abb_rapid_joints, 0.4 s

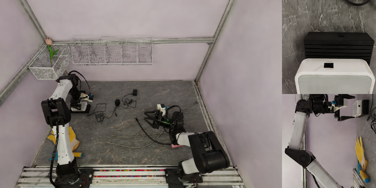R joints 12 83 19 64 -58 91, 279 -101 185, 35 94 0, -2 0 -100, 61. L joints 9 137 126 -79 0 99, 457 377 70, -1 0 -100, -100 0 1, 91. Camera -121 -73 878, 64 0 -77, 0 -100 -1
T_ROB_R: MoveAbsJ [11.8,83.5,19.2,63.7,-58.0,91.0], vmax, fine, tool0;
T_ROB_R: g_MoveTo 61.0;
T_ROB_L: MoveAbsJ [8.5,136.7,125.6,-78.8,0.0,98.6], vmax, fine, tool0;
T_ROB_L: g_MoveTo 90.7;

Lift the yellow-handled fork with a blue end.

T_ROB_R: g_MoveTo 60.4;
T_ROB_L: MoveAbsJ [9.1,111.9,96.4,-78.5,-0.1,99.7], vmax, fine, tool0;
T_ROB_L: g_MoveTo 51.4;
